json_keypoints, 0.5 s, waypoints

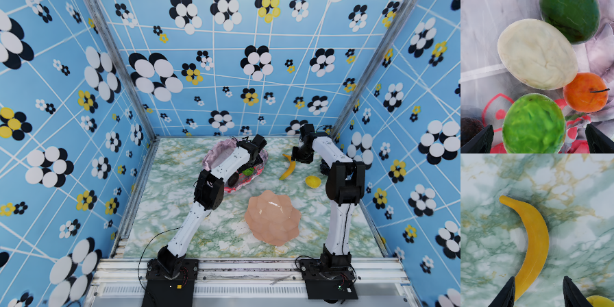R 494 -283 82, 27 2 -96, -19 -98 -8, 47. L 474 -18 63, 36 -3 -93, 40 -90 18, 92. Camera -123 72 888, 64 0 -77, 0 -100 -1
{"right": {"points": [461.7, -285.5, 197.9, 500.5, -250.3, 84.9, 487.8, -315.5, 79.9]}, "left": {"points": [431.3, -14.8, 175.1, 496.6, -68.9, 73.3, 452.0, 32.2, 52.9]}}

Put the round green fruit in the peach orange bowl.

{"right": {"points": [457.3, -285.2, 235.2, 502.1, -249.2, 124.5, 489.8, -315.8, 118.7]}, "left": {"points": [433.4, -19.2, 148.4, 496.3, -71.6, 44.2, 452.8, 30.7, 27.2]}}
